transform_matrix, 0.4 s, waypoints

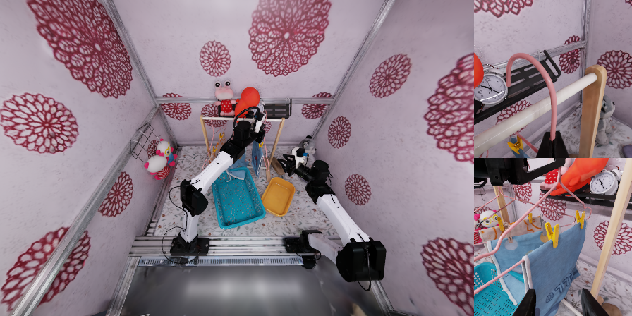R 350 -185 320, 76 65 -7, 65 -76 -2, 40. L 476 -83 432, 75 -67 -4, -67 -74 -9, 4. Camera -112 56 891, 63 0 -77, 0 -100 0
right matrix: 0.064 0.651 0.756 0.350 0.031 -0.758 0.651 -0.185 0.997 -0.018 -0.068 0.320; gripper: 0.040
left matrix: -0.031 -0.666 0.746 0.476 -0.096 -0.741 -0.665 -0.083 0.995 -0.092 -0.041 0.432; gripper: 0.004

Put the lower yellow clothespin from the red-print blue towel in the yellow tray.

right matrix: 0.063 0.652 0.756 0.350 0.032 -0.758 0.651 -0.185 0.997 -0.017 -0.069 0.320
left matrix: -0.040 -0.667 0.744 0.436 -0.091 -0.739 -0.668 -0.085 0.995 -0.094 -0.032 0.475; gripper: 0.000
